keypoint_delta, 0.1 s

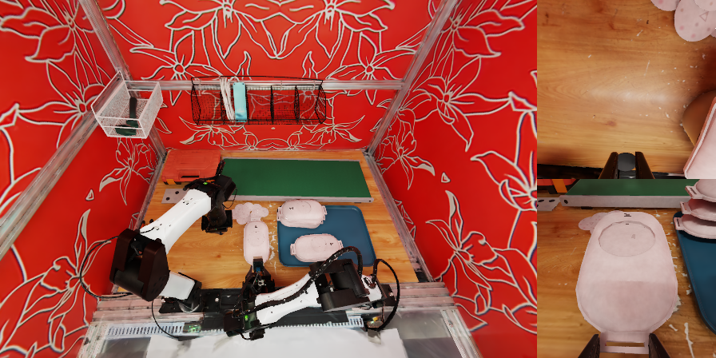R -22 794 235, -9 44 89, 100 3 9, 37. L -160 745 355, 0 100 -1, 99 0 12, 16. Camera 856, 2 78 63, 100 -2 0

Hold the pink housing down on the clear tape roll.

R502504500515505500490503497 L509499505496500500506500501
